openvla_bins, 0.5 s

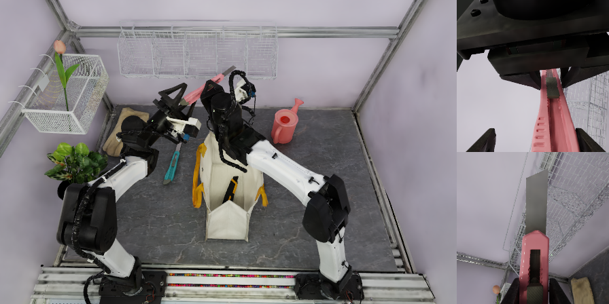R -51 -195 781, -25 -79 56, 31 48 82, 26. L -119 -169 768, 68 -73 9, 24 34 91, 70. Camera 921, 0 -55 -83

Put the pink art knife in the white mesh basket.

128 128 128 128 128 128 0 128 128 128 128 127 129 193
